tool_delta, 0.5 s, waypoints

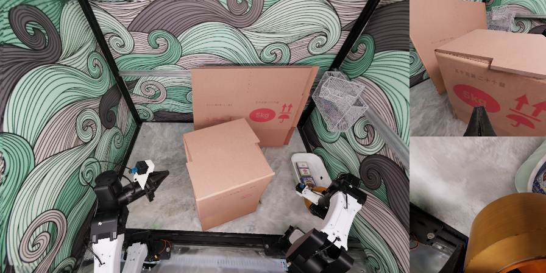R 456 788 237, 7 99 10, 73 -12 67, 34. L -153 567 297, 78 16 61, 62 0 -79, 0. Camera 911, -2 77 64, 100 2 0

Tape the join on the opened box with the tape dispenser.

R486472554513497493466
